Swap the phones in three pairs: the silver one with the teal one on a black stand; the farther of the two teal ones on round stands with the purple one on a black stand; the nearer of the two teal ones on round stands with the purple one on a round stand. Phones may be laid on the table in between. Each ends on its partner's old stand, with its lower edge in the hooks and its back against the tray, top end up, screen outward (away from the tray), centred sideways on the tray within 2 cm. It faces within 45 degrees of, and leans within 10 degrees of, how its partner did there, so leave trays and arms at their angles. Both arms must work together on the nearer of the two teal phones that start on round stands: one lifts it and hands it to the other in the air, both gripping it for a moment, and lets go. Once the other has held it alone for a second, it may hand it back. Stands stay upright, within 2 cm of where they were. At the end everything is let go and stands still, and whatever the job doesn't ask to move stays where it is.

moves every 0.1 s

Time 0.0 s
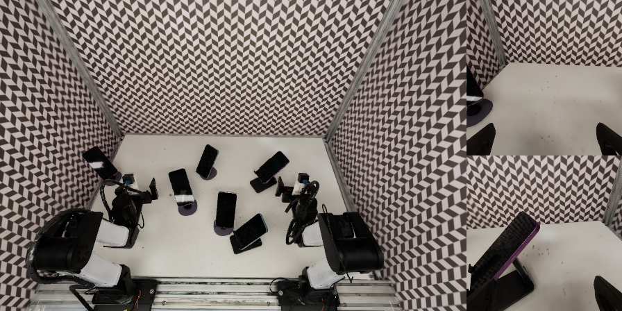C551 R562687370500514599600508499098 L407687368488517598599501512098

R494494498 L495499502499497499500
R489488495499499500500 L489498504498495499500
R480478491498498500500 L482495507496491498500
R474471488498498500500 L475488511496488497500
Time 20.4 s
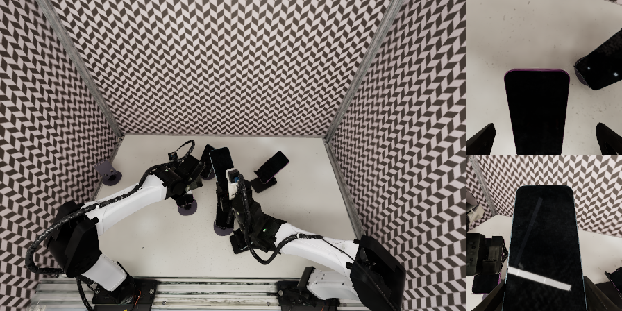C551 R497661350464521591593503536071 L450682364479579558593498536098

R503500497499502500490 L501466472498500501500
R505501494498504500490 L500469468496501503500
R507502491498506499490 L502469466496503503500
R504506483498508499490 L502465464496504503500
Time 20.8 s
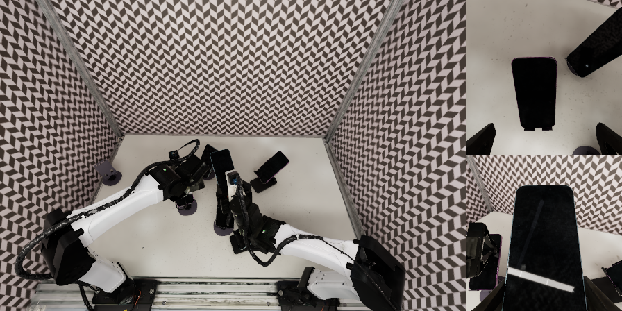C551 R497663348467524591594501533071 L455670356482580558595498532098

R503509478498511500490 L500464464496504503500
R504509480499511500490 L497471469496503504500
R500517481499513499490 L495478475496502504500
R496525481500514497490 L492485479496501504500
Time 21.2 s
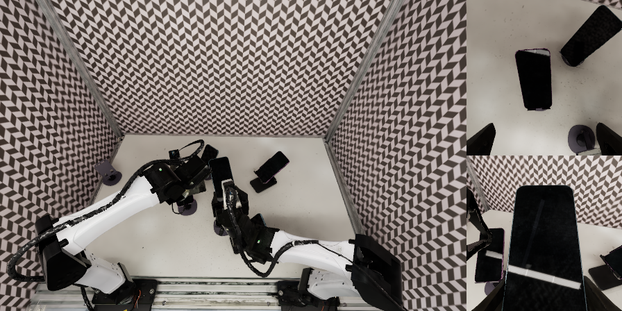C551 R495666341474525593596500527071 L457662348484581557596499528098

R491530479500513497490 L493487482497501503500
R488527479501513498490 L493490486498500503500
R488521482503514500490 L493492490
R486515484504513501490 L492493493
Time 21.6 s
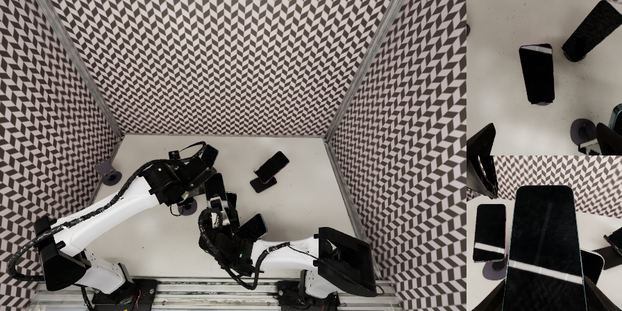C551 R489677334481527594597493521071 L457660346483581556596501527098

R482514485505512502490 L493494495
R481514486505511502490 L494495495
R488509490505509502490 L494494496
R485510493505507502490 L495495496
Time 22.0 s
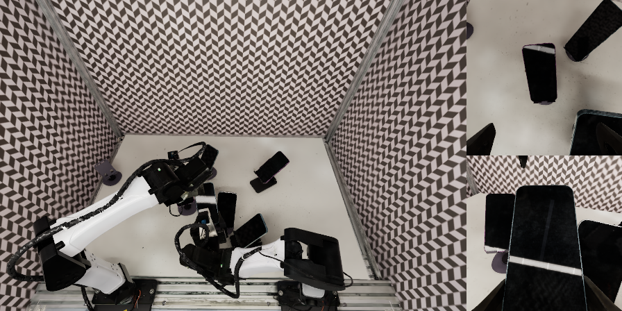C551 R480685329486525596598492516071 L456660345482581555596503528098

R481510495505507502490 L497495498
R482507497505506502490 L498497499
R475505501505502504490
R474502506505500505490
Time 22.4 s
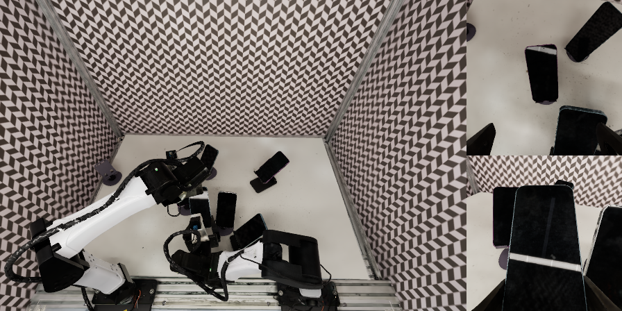C551 R474690327488523597599492514071 L455658345481581555596503528098

R476498508505500505490
R475494511504497506490
R477490514504496506490
R477490516503495506490
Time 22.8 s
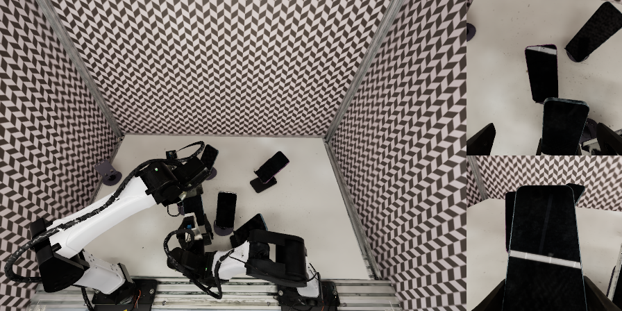C551 R467691330484519597599496517071 L455658345481581555596503528098

R477493514502494505490
R479493510502494504490
R481493509501494504490
R484493508501495504490
